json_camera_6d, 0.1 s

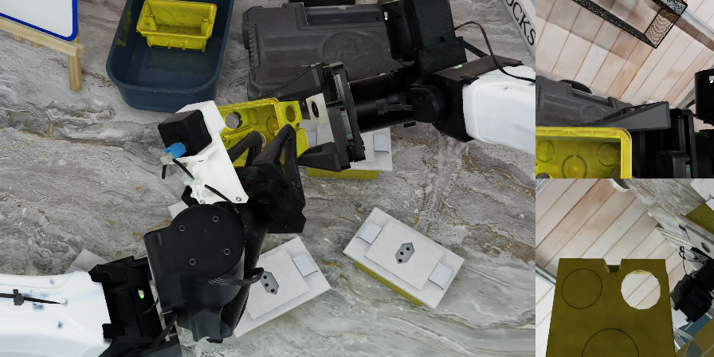R 7 -53 689, -96 24 12, 26 95 19, 62. L 2 -37 622, 30 -79 53, 82 -7 -56, 35. Camera 746, 1 -54 -84
{"right": {"position": [0.007, -0.053, 0.689], "rotation": [0.068, -0.219, 0.973, 0.258, 0.946, 0.194], "gripper": 0.062}, "left": {"position": [0.002, -0.037, 0.622], "rotation": [-0.484, -0.603, -0.634, 0.823, -0.068, -0.564], "gripper": 0.035}}

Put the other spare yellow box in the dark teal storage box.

{"right": {"position": [0.007, -0.053, 0.690], "rotation": [0.069, -0.218, 0.974, 0.258, 0.947, 0.193], "gripper": 0.021}, "left": {"position": [0.010, -0.045, 0.630], "rotation": [-0.481, -0.604, -0.635, 0.823, -0.063, -0.564], "gripper": 0.036}}
